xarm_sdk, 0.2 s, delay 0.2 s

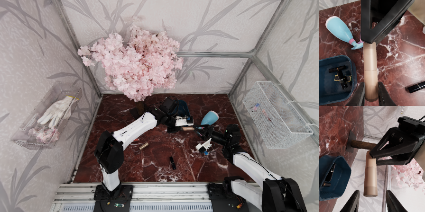R 280 -145 207, 52 85 -13, -10 21 97, 42. L 289 -66 202, 7 -66 -74, -98 9 -17, 19. Camera -107 69 889, 63 -1 -78, -1 -100 1
right.set_servo_cartesian([280.1, -144.9, 207.2, 97.4, 11.1, 150.0])
right.set_gripper_position(383)
left.set_servo_cartesian([289.0, -66.0, 201.7, -167.3, -40.2, -103.4])
left.set_gripper_position(176)

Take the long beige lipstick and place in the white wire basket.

right.set_servo_cartesian([282.7, -129.5, 201.2, 98.6, 9.3, 152.9])
right.set_gripper_position(0)
left.set_servo_cartesian([289.3, -65.8, 201.7, -167.3, -40.2, -103.3])
left.set_gripper_position(0)
